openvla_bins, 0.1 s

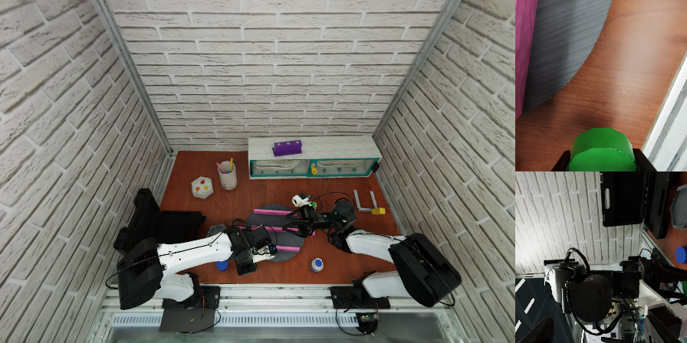R 103 178 715, -100 5 -8, -3 67 74, 68. L -36 349 779, 11 61 78, 24 75 -62, 44. Camera 879, 0 -63 -78

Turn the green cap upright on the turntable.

128 128 128 128 128 128 199 127 130 129 128 125 131 96
